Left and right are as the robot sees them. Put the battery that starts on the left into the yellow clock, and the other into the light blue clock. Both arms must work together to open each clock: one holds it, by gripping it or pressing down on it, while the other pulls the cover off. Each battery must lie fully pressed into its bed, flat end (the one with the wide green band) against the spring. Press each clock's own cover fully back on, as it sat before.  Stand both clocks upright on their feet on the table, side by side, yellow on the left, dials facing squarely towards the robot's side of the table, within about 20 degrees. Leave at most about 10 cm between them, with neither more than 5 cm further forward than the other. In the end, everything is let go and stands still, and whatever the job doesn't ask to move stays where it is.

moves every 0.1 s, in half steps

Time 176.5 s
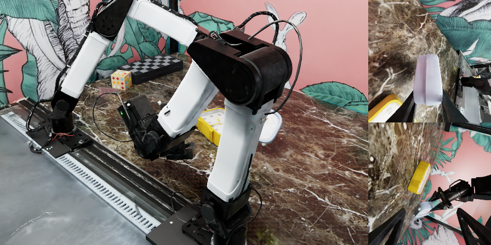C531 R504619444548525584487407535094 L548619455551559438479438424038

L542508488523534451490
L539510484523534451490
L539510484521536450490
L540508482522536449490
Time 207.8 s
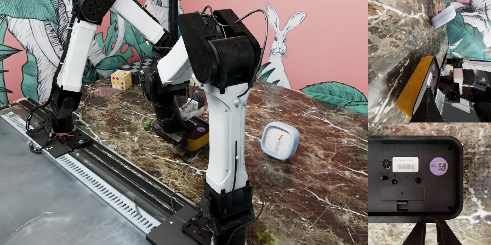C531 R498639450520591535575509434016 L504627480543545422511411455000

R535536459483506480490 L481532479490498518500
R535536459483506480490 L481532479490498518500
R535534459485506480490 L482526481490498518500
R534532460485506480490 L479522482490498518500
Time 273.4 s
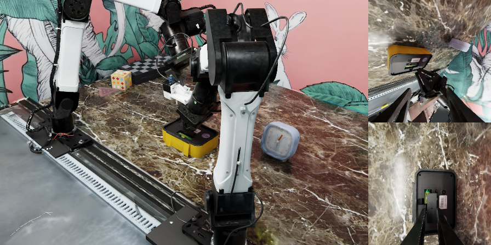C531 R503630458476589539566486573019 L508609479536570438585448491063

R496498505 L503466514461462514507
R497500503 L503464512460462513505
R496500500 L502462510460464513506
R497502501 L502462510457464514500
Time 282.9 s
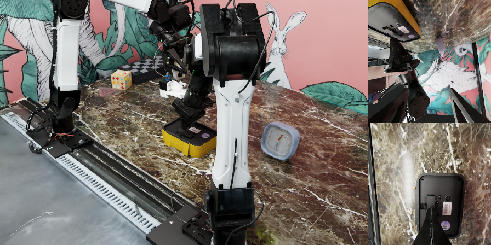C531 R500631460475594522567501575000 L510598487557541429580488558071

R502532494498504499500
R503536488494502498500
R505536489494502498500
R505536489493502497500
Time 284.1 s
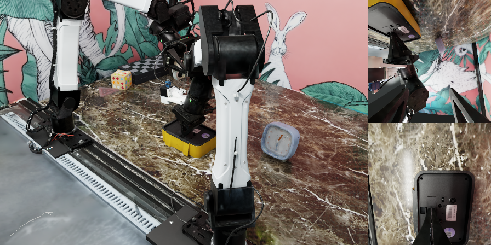C531 R500635459475595520567502574000 L510598487557541429580488558071

R507522488495502496500
R507520488495502496500
R507520488495502496500
R507520488495502496500
R507520488495502496500
R507520488495502496500
R507520488495502496500
R507520488495500496500
R507520488495500496500
R507520488495500496500
R503510493496500498500
R498500499498500499500
R498492499502500501500
R500486500
R501474498508500501500
R498462499511500500500
R499452497514500502500
R500444500516500503500
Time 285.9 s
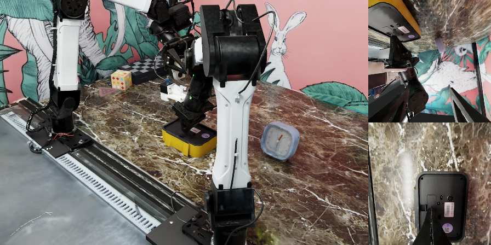C531 R501632459475594523568500574000 L510598487557541429580488558072

R499452497514500502500
R499460497513500501500
R507472483508516501514
R514478473506532502508
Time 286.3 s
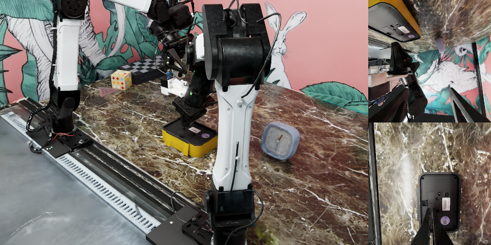C531 R501628458475593527570498571007 L510598487557541429580488558072

R521478467506544502507
R521474472508552501500
R518476477508556501507
R513478480508556501506
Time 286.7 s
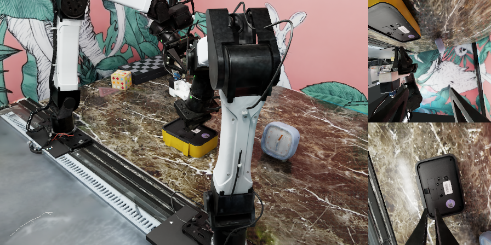C531 R504627451482593532585498552013 L510598487557541429580488558072

R506482481508558501509
R501486483508560501506
R490488483510560502508 L501500487499506506500
R484490487511562500506 L504500476497512512500
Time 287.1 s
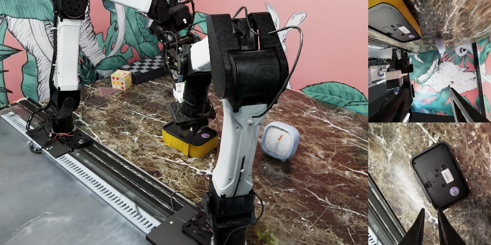C531 R503627446492593535596498529024 L510598487556542429581490558072

R481490488511564500508 L505498467496516515500
R480490491511566500506 L505496459495520517500
R481492489511566500508 L499494456494520519500
R482496486509568499506 L497494457493520521500
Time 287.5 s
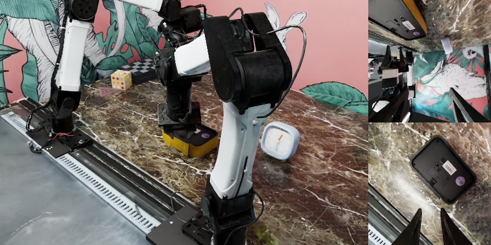C531 R497627443501593538600497502034 L512598482546544423586497550072

R487500486506568501508 L494496458492518523500
R490502489506568501506 L494496458492520523500
R497496501509568499506 L491496470495514517500
R502492510510566498500 L489496480497508512500
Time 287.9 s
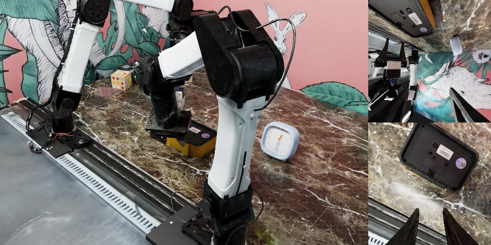C531 R494630440513593534596497473043 L513598477536545418590506542072

R514492517510566498500 L485496489499504508500
R523494518510560498500 L490496493
R523492517510546498500 L493494497
R523492517508538497500 L494494498
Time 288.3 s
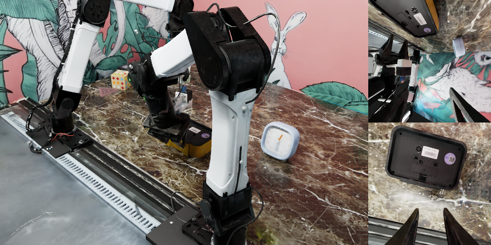C531 R495632442520593531586498449044 L512598476534545417591508542072

R523490518508532497500 L497496497
R524490521506530496500
R526490520507528494500
R525490517507526494500
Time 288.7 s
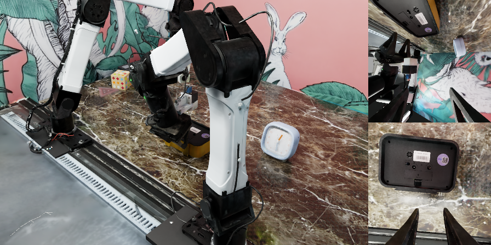C531 R496632443524593529579499438044 L512598476533545417591509541072

R520490515505518493500
R517488512505512493500
R515486511505506493500
R513486510505504493500
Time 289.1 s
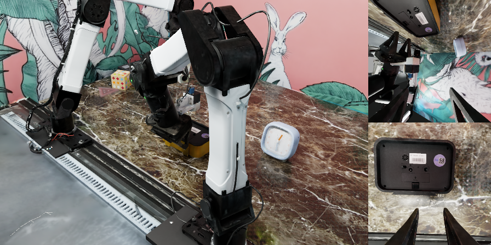C531 R497633444525593527576499434044 L512598476533545417591509541072

R513486510505504493500
R513484510505504493500
R511486509505502493500
R508490506
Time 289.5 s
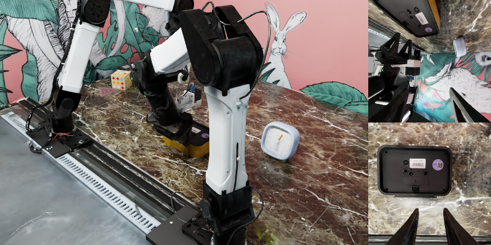C531 R498631445527592529575498433044 L512598476533545417591509541072

R506496502
hold
hold
hold
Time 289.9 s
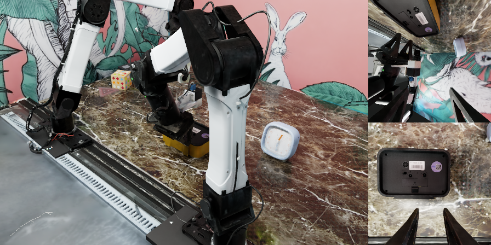C531 R499631445529591529574498433044 L512598476533545417591509541072

hold
R500520500
R501538503
R502540501
R503550499500502500500
R502548501
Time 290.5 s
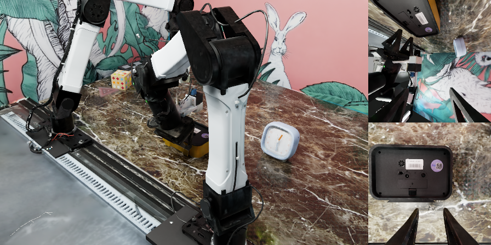C531 R499635445529591529574498433044 L512598476533545417591509541072

R502548501
R502542501
R500534500
R504526502
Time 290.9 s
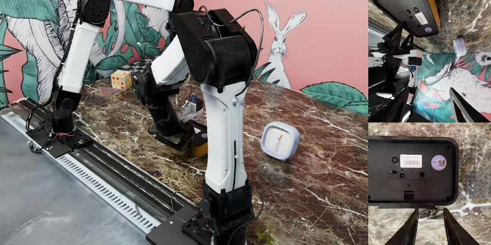C531 R499639445529591529574499432044 L512598476533545417591509541072

R509522504
R510520502
R512522503
R510522502
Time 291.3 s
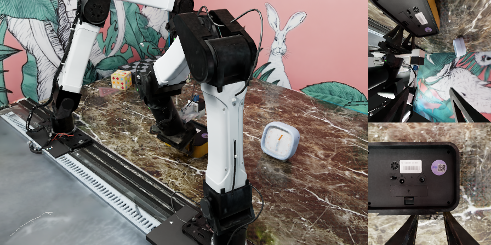C531 R501640447529591530572500431044 L512598476533546417591509541072

R508522501496496498500
R505520498496496498500
R502518496
R502518494
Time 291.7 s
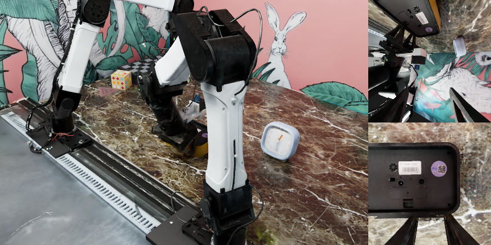C531 R501640448529591530573499431044 L512598476533546417591509541072

R501516494
R501514494
R500510496
R499504497497498501493
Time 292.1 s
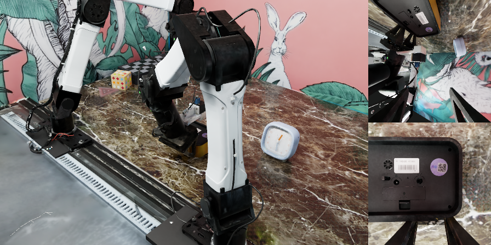C531 R502642447529591529573498432043 L512598476533546417591509541072

R499502497497498501493
R499502497499500502486
R499502497499500502486
R497502497499500502486
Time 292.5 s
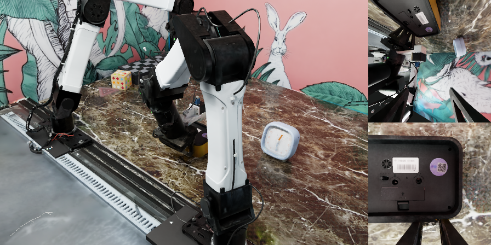C531 R502643447530591529574498432024 L512598476533546417591509541072

R496500498499500502486
R498500499499500502487
R498498499499500502490
R497498501499500502494
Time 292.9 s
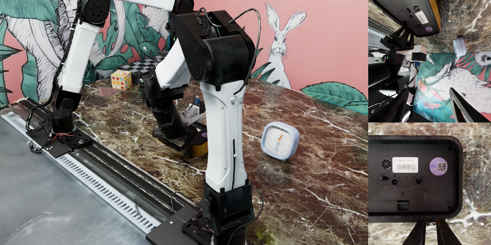C531 R502643448529591530574499432016 L512598476533546417591509541072

R498498499500500500494
R498498499500500500494
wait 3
R500480500
R500462500
R520448485498498499490
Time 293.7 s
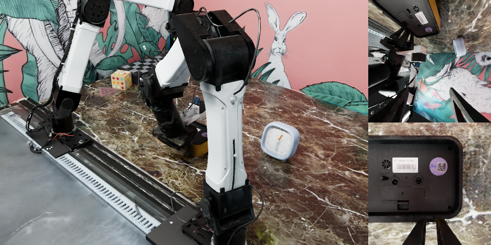C531 R502642447529592528574497433016 L512598476533546417591509541072

R540436472501498498490
R549436473503498497490
R558438472502494490490
R556446472498488484490
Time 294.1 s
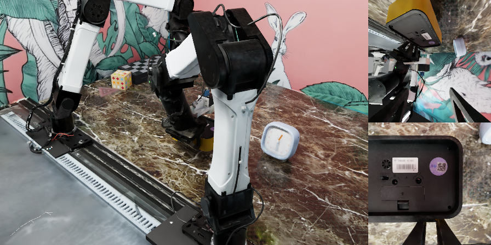C531 R508633441529592526575495434016 L512598476533546417591509541072

R551448476495480476490
R550448485494474469490
R545448496492470462490
R543446506492466457490
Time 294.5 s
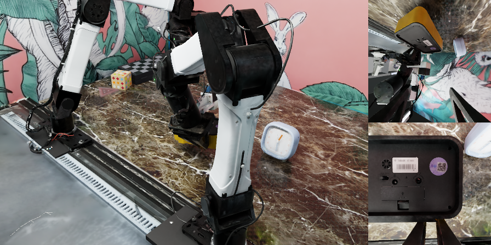C531 R513630437535591522581482445016 L512598476533546417591509541072

R539438517496466455490
R536436522496464455490
R536438522496464453490
R533440519495462452490
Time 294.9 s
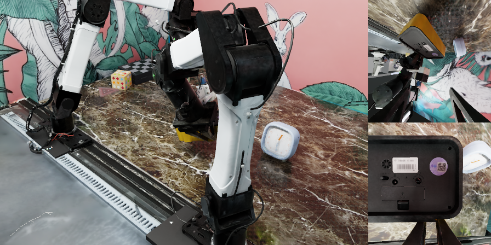C531 R518624437546586523585465461016 L512598476533546417591509541072

R532442518493462451490
R531440520493462451490
R530438522493462451490
R530438522493462451490
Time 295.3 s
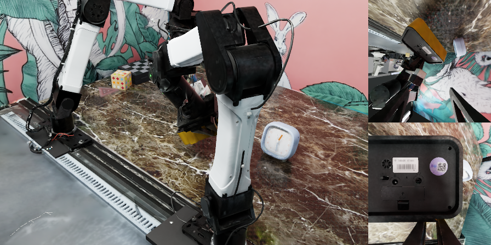C531 R521620437556579525583447482016 L512598476533546417591509541072

R530436522493462451490 L500508500
R530434522495462450490 L500520500
R528432521495460450490 L499528502
R528430521497460451490 L496538500
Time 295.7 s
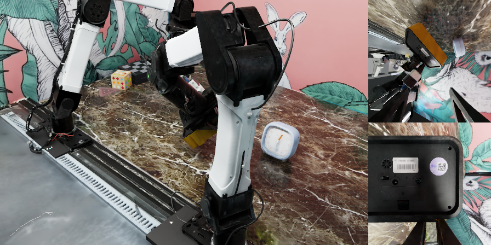C531 R524615438565570529573432503016 L512599476534546418591507541072

R530428517496462453490 L496532500
R530432515497462451490 L497524501
R529434514497462451490 L497516501
R526436516497462451490 L496516500
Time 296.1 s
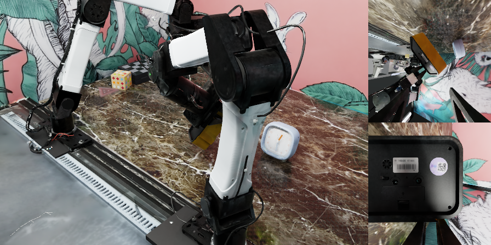C531 R528610438570561536557421523016 L512600476534546418591507541072

R522436520497462451490 L496516500
R518436523499462452490 L496516500
R512440527499464452490 L496512500
R506440531498464454490 L498510499
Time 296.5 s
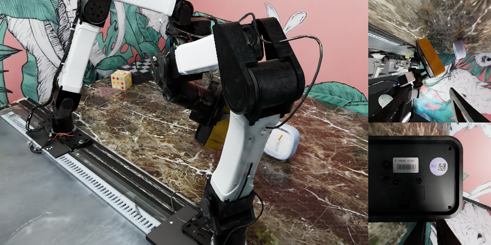C531 R530606439572552546535416541016 L512602476533545417591508541072

R499444539498466454490 L498506499
R492450540500466454490 L500504500
R487452540502468455490
R485454539506472461490
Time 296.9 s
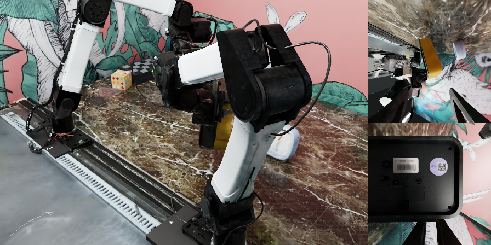C531 R529606442570544556509416554016 L512602476533545417591508541072

R486450538510478467490
R492450529514488478490
R492450525515490480490
R492452523514490482490
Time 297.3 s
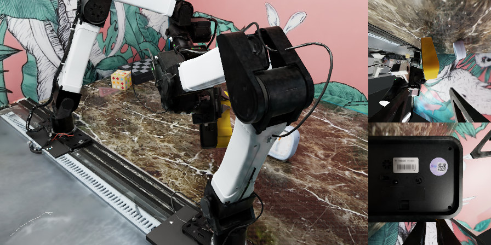C531 R528605446568539562493419558016 L512602476533545417591508541072

R491456522513488480490
R491458522514488482490
R492456518516494487490
R496456515520498493490
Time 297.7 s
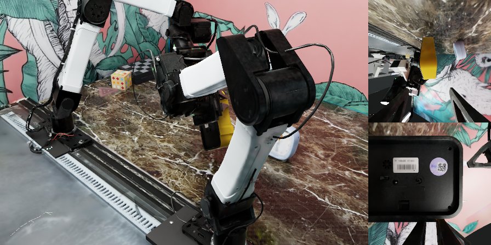C531 R527605448566535566481422560016 L512602476533545417591508541072

R497456512522502499490
R499460508522504501490
R500462504521504502490
R501462503521506502490
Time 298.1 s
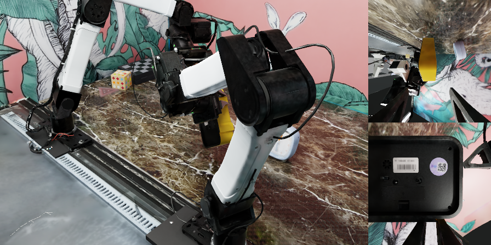C531 R526603449566533567480421558016 L512602476533545417591508541072

R501466503519506502490
R501476503514504502490
R501486503508502501490
R499492502
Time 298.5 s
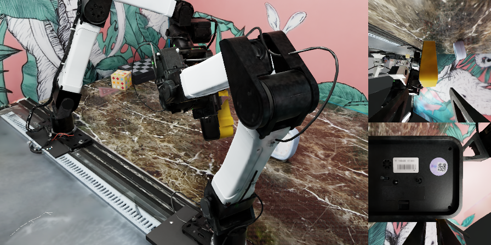C531 R526599449567529568481417553016 L512602476533545417591508541072

hold
hold
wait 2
L505506489
L507510479498498499500
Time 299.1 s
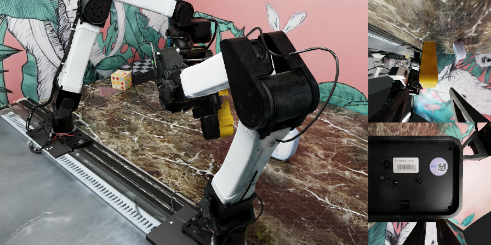C531 R526599449567528568481417553016 L512603475533545417591509541072

L510516472
L512514466498496495500
L518500468499496491500
L518490473500496489500
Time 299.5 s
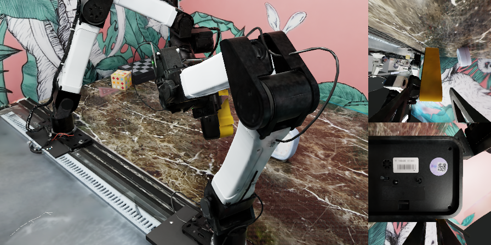C531 R526599449567528568481417553016 L512609470531546417590512541072

L520480478501496487500
L514478487500496489500
L512478488500498489500
L510480487499498491500
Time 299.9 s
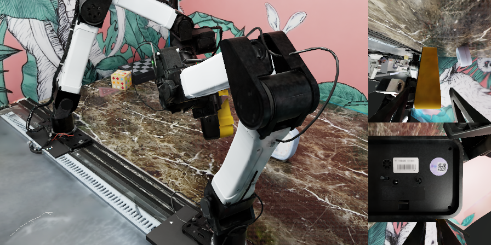C531 R526599449567529568481417553016 L515610468533545417590510542072

L508482482499498491500
L507482479499498493500
L508480482499498491500
L507476490501498492500
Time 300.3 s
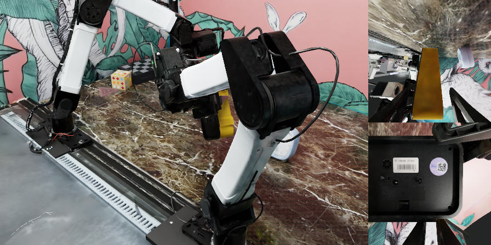C531 R527599449567529568481417553016 L515612465533545417590511542072

L505474493501498492500
L502474496501500492500
L502474496501500492500
L502474496501500492500
L502474496501500492500
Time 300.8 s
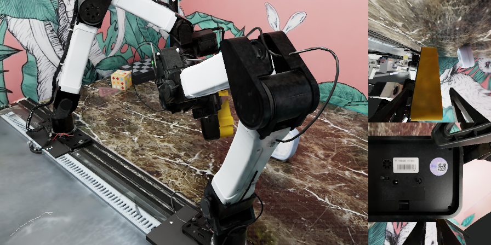C531 R526599449567529568481418553016 L516611465533545417590511542072

L501476498501500492493
L501482498501500494493
L500492500499500497486
L500500500498500499486
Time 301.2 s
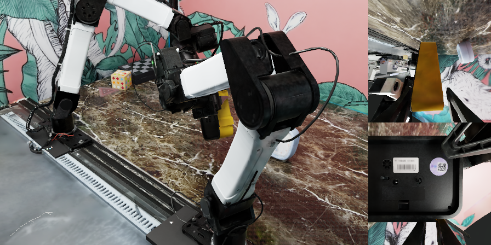C531 R526599449567529568481418553016 L516608465535545418590507542058

L501502498498500499486
L500502500498500499486
L498502499497500501486
L498502499497500501486
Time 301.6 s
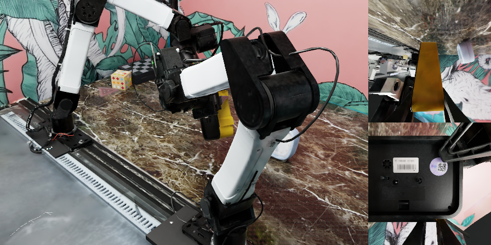C531 R526599449567529568481418553016 L516608465535545417590508542042

L500502500499500502486
L500502500500500500493
L500500500500500500493
L500500500500500500493
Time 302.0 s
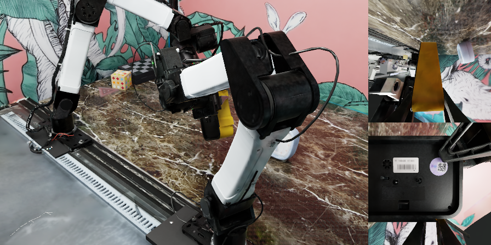C531 R526599449567529568481418553016 L516608465535545417590507542041

hold
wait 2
R500500500502500501529
R500500500502500501529
R500500500500500500521
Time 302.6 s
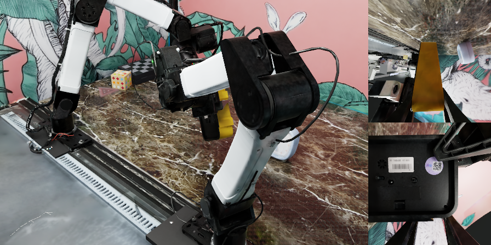C531 R526598450567528569482416552043 L516609465534545418590508542041

R501506498
R502508496
R502508496
R501500483
R497494471494500498500
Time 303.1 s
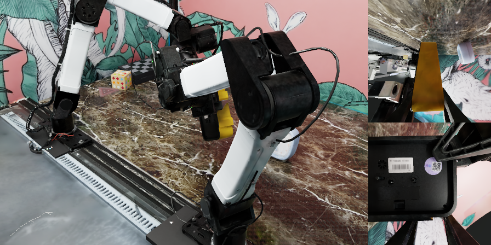C531 R526598449566529569482417552044 L516609465534545418590508542041

R482482451494500498500 L503496503507506490490
R471472435 L504492506514514478490
R477478442497504497500 L505492509514514478490
R502494455494508493500 L509488510519518471490
